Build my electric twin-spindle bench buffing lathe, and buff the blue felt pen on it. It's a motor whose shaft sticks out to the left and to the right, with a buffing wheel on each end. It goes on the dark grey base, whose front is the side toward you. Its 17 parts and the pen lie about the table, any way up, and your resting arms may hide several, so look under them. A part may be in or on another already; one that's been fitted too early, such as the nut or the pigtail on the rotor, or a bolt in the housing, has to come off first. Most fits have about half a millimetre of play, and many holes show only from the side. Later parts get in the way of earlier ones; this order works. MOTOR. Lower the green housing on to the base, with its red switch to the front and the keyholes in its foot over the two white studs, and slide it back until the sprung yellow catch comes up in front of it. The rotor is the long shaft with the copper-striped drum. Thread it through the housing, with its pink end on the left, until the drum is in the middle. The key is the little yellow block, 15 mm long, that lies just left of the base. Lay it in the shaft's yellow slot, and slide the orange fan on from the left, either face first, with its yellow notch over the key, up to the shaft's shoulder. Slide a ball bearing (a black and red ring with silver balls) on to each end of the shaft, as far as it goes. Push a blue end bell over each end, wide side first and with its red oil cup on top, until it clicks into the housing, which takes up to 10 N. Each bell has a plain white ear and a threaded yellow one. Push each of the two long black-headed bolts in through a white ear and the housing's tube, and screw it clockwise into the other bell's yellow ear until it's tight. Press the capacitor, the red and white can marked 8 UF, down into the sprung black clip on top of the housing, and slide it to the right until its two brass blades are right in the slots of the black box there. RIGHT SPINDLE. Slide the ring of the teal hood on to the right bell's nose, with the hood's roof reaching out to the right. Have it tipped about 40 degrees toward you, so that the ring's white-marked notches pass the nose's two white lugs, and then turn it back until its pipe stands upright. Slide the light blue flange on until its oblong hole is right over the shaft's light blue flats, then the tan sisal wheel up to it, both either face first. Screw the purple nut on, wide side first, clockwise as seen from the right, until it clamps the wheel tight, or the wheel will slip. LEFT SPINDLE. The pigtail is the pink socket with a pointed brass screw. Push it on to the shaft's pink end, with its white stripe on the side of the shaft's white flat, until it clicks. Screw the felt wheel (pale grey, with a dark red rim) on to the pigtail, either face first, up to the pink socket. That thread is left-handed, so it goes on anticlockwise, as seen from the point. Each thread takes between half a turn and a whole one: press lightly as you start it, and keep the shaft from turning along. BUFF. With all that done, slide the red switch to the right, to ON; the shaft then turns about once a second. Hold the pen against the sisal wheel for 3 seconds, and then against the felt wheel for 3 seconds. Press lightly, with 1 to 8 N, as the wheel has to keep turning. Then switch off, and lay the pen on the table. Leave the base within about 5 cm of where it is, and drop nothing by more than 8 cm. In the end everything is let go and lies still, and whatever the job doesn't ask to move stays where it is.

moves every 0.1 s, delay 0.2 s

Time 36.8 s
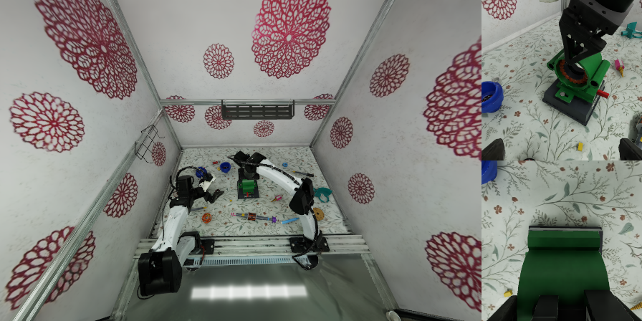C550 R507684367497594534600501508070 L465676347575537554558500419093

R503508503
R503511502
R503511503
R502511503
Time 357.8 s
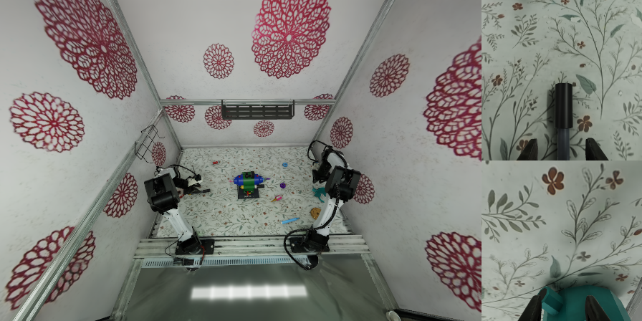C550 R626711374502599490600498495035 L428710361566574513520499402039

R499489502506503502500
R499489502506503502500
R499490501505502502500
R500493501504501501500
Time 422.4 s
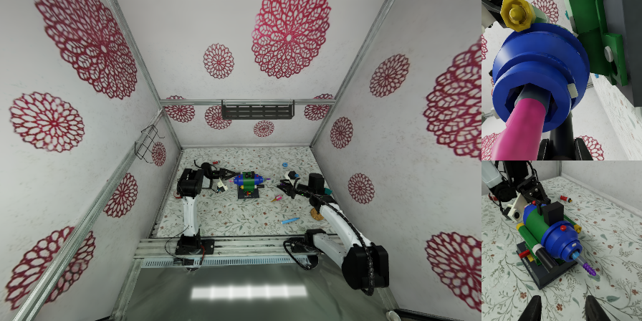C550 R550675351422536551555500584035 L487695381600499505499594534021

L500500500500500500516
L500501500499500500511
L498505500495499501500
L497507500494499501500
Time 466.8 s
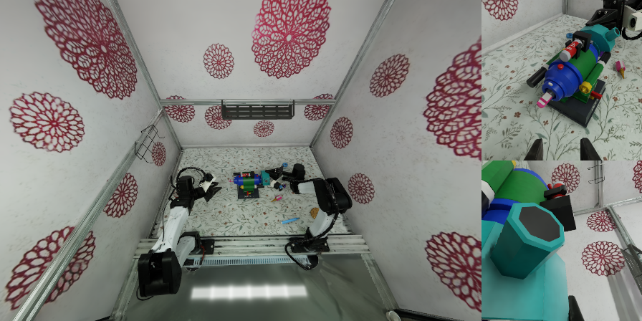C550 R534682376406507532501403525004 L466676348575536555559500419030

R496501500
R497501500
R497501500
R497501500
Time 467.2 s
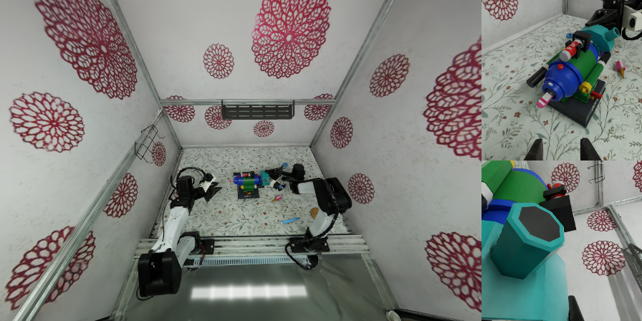C550 R534682377406507533502403526004 L466676348575536555559500419030

R497501500
R497501500
R497501499
R497501499
R497501500
R499505502491500499496
R501510505482500499496
R501511508475500499496
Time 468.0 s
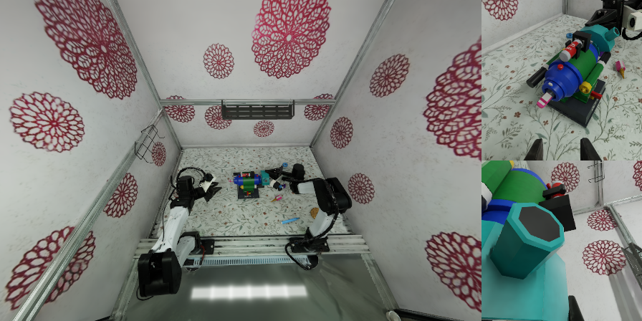C550 R534682377406507533502404527004 L466676348575536555559500419030

R501512509471501498496
R501513508470501498496
R502513507470501497496
R501513506470501497496
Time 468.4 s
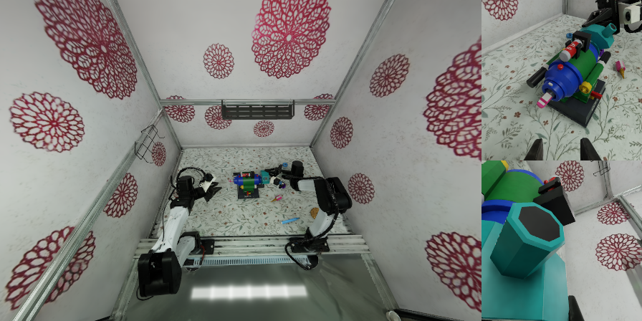C550 R534684380406514529502412548004 L466676348575536555559500419030

R501514506470501498496
R502514505471501498496
R502514506471501499496
R502511506475500499496
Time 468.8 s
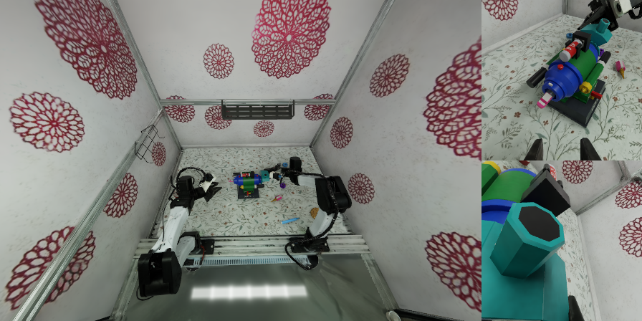C550 R533686382406523525500427569004 L466676348575536555559500419030

R502510506479501499496
R502507504486501499496
R502504503492501499496
R502503502495501499496
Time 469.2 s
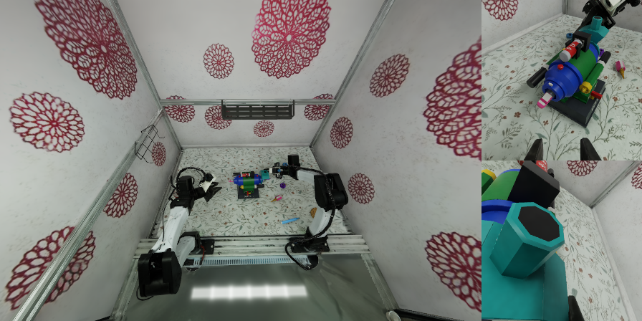C550 R533689384406529519499443582004 L466676348575536555559500419030

R502502502497501499496
R503502502497501499496
R502502502497501499496
R502502502497501499496
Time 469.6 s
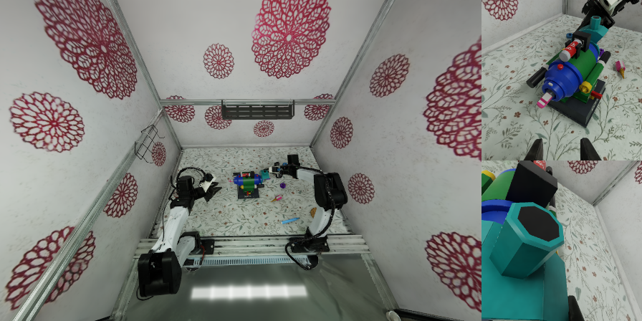C550 R533689384406530519499444583004 L466676348575536555559500419030

R502502502
R502502502
R502502502
R502502502
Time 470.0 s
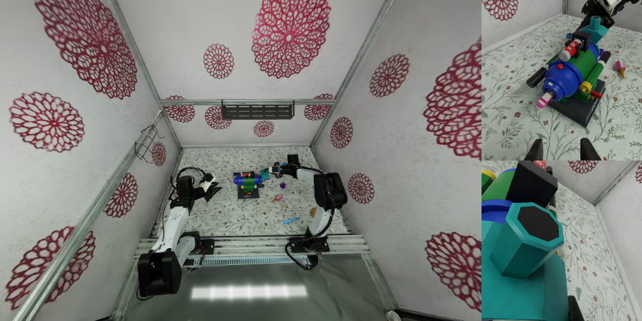C550 R533689384406530519499445583004 L466676348575536555559500419030

R502502502
R502502502
R502502502498501499514 L500500500500500500514
R502502502498501500514 L500500500500500500514
R502502501498501500511 L500500500500500500508
R503500497
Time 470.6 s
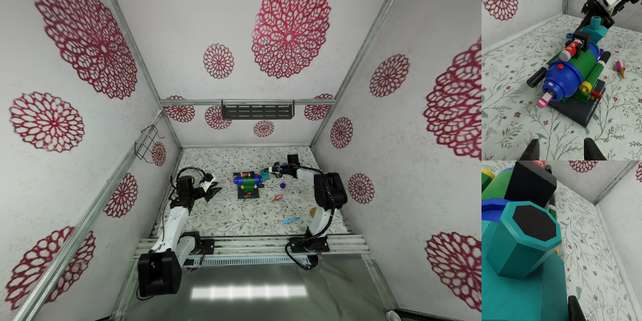C550 R533689385407532520499445583017 L466676348575536555559500419043

R503499496
R503498496
R502498495
R500498493500497502500
R503497490501496502500
R506496488502495502500
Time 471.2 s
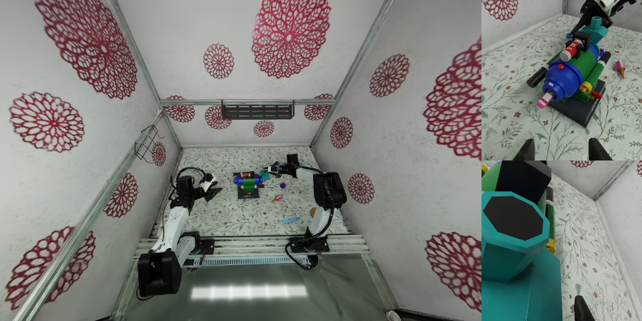C550 R533690385407532520499446584017 L466676348575536555559500419044

R520492489499498501500
R532487491497502501500
R533482487491508501500 L506496503497496502500
R528476482487512501500 L512491505494493504500
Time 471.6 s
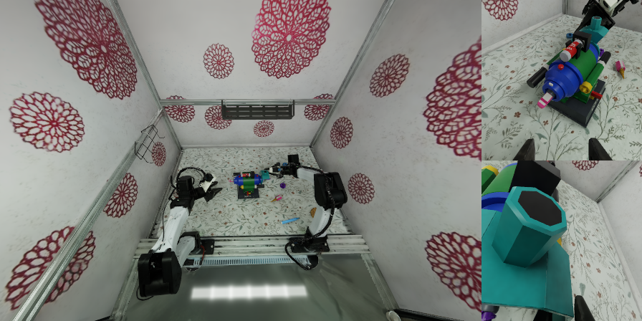C550 R538691384407532519499449586017 L466676348575536555559500419044

R515474466481517503500 L527475505494494506500
R509479455474521503500 L537459507496494507500
R508483451470527505500 L545457508497494507500
R510481455471530507500 L548466509495493507500
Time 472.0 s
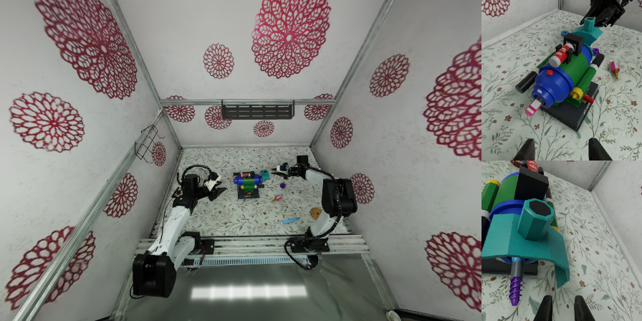C550 R546685375410534527514465592017 L476669347575541551556500417044

R510484456474531508500 L552489509493493509500
R510487458477531509500 L556501510493493510500
R514492470480530506500 L560514509494494510500
R519498479481530502500 L563519510495495509500
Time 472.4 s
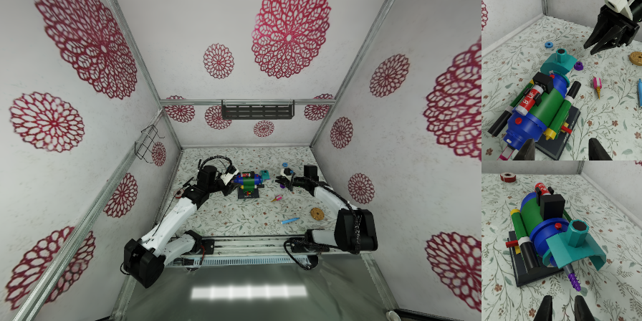C550 R549678357417538542541491591017 L498662345575548545551500414044

R530504495478531496500 L563525511497495508500
R538510502474533492500 L564526513499495506500
R544509507472534488500 L561530514501496503500
R548502508473535485500 L559535515502496502500
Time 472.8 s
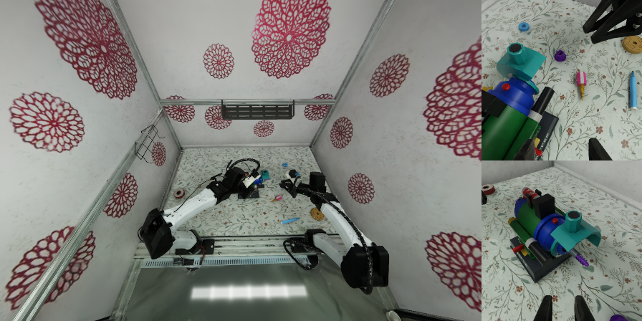C550 R554677352430547554564507576017 L520675343569563535547498412044

R551502507473535484500 L553543515503496501500
R552505504472535483500 L550547514503497501500
R552506502472535483500 L546546513503497500500
R552504500472534483500 L545542513503497500500
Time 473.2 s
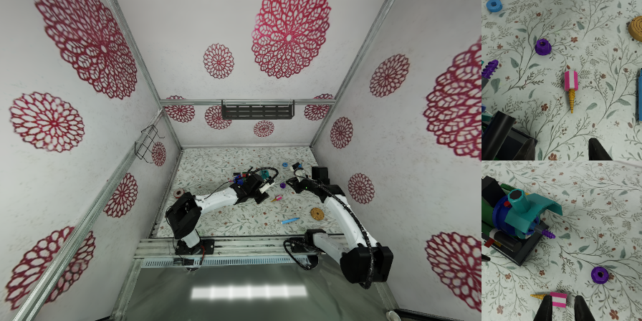C550 R566675356456569557586513550017 L536695343564570531546497411044

R549501500474532483500 L538529513504497498500
R547498501476530483500 L532519512504498498500
R539498501481524486500 L521504512505497497500
R533497501485519488500 L514495513505497496500
